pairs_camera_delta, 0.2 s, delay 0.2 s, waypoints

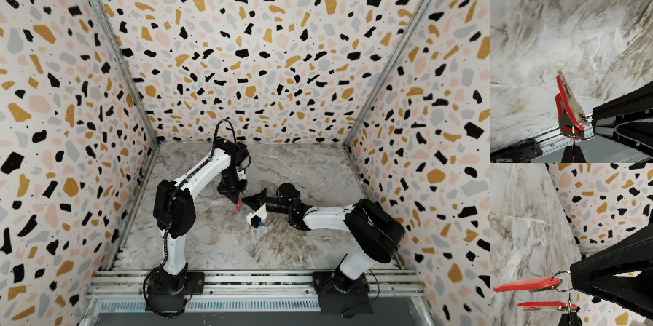R -1 150 811, -94 -8 32, -10 -84 -53, 2. L -34 149 793, 16 82 56, 94 4 -33, 2. Camera 874, 3 -64 -76

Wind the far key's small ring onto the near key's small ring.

R: position x=+0 y=+0 z=-2 rotation rx=+0.1 ry=-0.5 rz=+0.0 grip=-2 | L: position x=+0 y=+0 z=+0 rotation rx=-0.2 ry=+0.2 rz=+0.0 grip=-2
